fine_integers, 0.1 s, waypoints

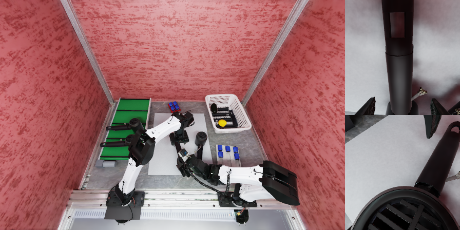R 185 -12 63, 54 53 -65, 70 -72 -1, 73. L 297 9 84, -7 -5 -100, 22 -97 3, 58. Camera -119 57 893, 63 0 -78, 0 -100 1
18491,-1150,6263,-24100,-9722,-11028,7342,29671,886,8445,30824,3480,-1106,5755

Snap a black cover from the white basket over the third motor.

18323,-1206,7265,-24099,-9725,-11029,9080,29644,139,7439,29364,3374,-771,5806
